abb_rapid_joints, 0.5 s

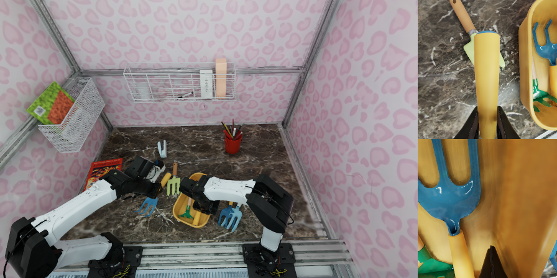R joints 59 99 62 -54 7 80, 166 -67 39, 10 -6 -99, -36 -93 2, 0. L joints -33 68 50 -47 4 -8, 226 148 123, 32 -29 -90, -44 -89 13, 18. Camera -152 -79 873, 66 0 -75, -2 -100 -2
T_ROB_R: MoveAbsJ [59.2,98.8,62.3,-53.9,6.6,80.0], vmax, fine, tool0;
T_ROB_R: g_MoveTo 0.0;
T_ROB_L: MoveAbsJ [-32.6,68.5,50.1,-46.8,3.9,-8.4], vmax, fine, tool0;
T_ROB_L: g_MoveTo 17.7;

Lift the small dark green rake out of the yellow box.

T_ROB_R: MoveAbsJ [59.8,99.0,67.7,-52.8,7.7,77.7], vmax, fine, tool0;
T_ROB_R: g_MoveTo 15.2;
T_ROB_L: g_MoveTo 0.0;
